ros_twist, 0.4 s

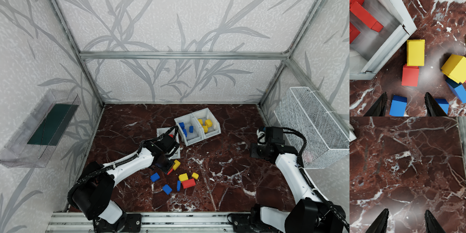R 294 -355 136, 47 -8 -88, -17 -99 0, 51. L 245 98 78, 20 -17 -97, -64 -77 0, 51. Camera -106 58 904, 63 0 -78, 0 -100 0

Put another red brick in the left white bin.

right_twist: {linear: {x: 0.000, y: 0.000, z: 0.000}, angular: {x: 0.00, y: 0.00, z: 0.00}}
right_gripper: {position: 0.050}
left_twist: {linear: {x: 0.002, y: 0.003, z: -0.028}, angular: {x: 0.05, y: 0.05, z: -0.01}}
left_gripper: {position: 0.051}
